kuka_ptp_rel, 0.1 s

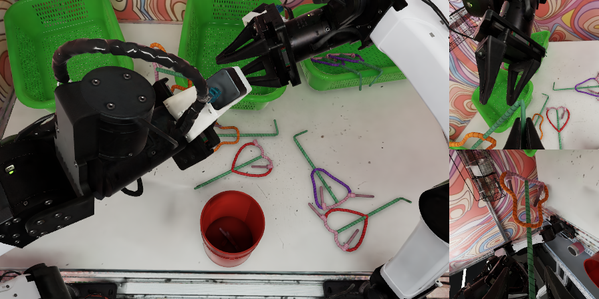R joints 24 107 114 -71 -66 45, 300 -9 330, -19 91 -37, -20 -40 -89, 38. L joints -56 65 65 -21 -12 23, 237 10 333, 68 -65 -34, -72 -54 -43, 5. Camera -16 15 690, 45 -3 -89, -1 -100 3

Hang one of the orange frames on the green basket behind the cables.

R: PTP_REL {A1 0.60, A2 0.22, A3 -0.60, A4 1.20, A5 -0.02, A6 0.38}
R: GRIP(37.7)
L: GRIP(1.7)
